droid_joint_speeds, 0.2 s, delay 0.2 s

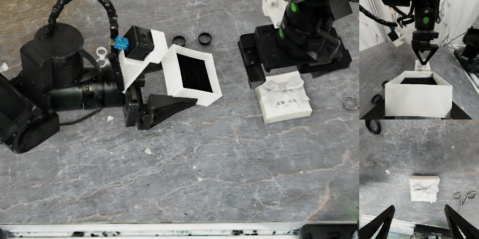R joints 22 90 59 -58 -2 12, 242 -194 79, -1 4 -100, 18 -98 -5, 92. L joints -43 111 28 69 34 8, 230 -46 89, 19 -96 -21, -98 -19 0, 68. Camera -113 -55 692, 42 2 -91, 0 -100 -2

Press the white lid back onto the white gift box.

[0.02, 0.00, -0.01, 0.00, 0.03, 0.02, 0.02, 0.00, 0.00, 0.00, 0.00, 0.00, 0.00, 0.32]
